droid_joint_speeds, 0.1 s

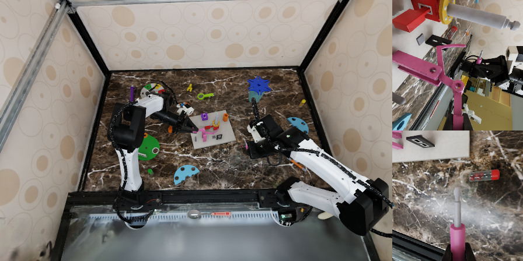R joints 34 59 44 -55 -7 25, 170 -169 121, 20 29 -93, 19 -95 -25, 12. L joints -15 118 77 -62 71 1, 281 57 120, -34 -89 -32, 10 -37 92, 9. Camera -150 43 923, 47 1 -88, -2 -100 -2

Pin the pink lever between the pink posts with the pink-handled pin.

[0.00, 0.00, 0.00, 0.00, 0.00, 0.00, 1.00, 0.00, 0.00, 0.00, -0.01, -0.01, 0.00, 1.00]
